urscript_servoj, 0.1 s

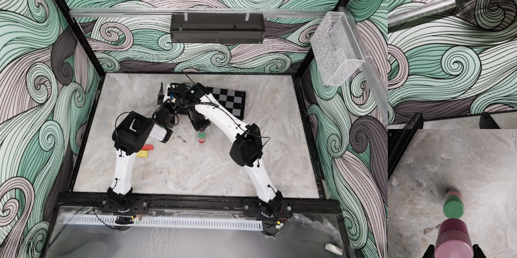R joints 45 131 132 -94 7 107, 317 -16 151, 6 -12 -99, -88 -47 0, 33. L joints -25 129 57 87 -30 23, 513 140 184, 97 7 24, 12 -96 -24, 52. Camera -140 -16 995, 46 3 -89, 3 -100 -2
servoj([0.7834, 2.2924, 2.3069, -1.6325, 0.1241, 1.8729]) # right
rq_move(164) # right
servoj([-0.4432, 2.2463, 1.0020, 1.5186, -0.5152, 0.3961]) # left
rq_move(112) # left

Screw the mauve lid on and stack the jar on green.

servoj([0.7820, 2.2870, 2.3021, -1.6288, 0.1218, 1.8752]) # right
rq_move(255) # right
rq_move(113) # left
